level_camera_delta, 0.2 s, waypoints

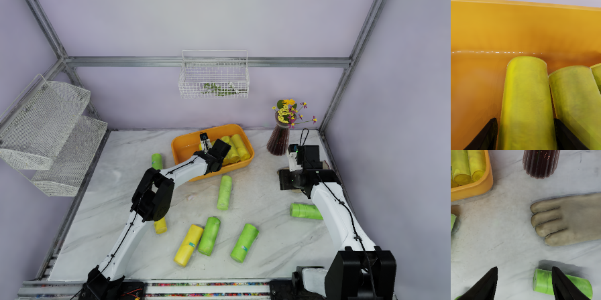R 233 715 452, -4 83 55, 100 0 9, 57. L -83 851 662, -22 65 73, 94 -6 33, 57. Camera 883, 0 77 63, 100 0 0

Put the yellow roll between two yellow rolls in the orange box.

R500500500500500500501 L499485500501500499501
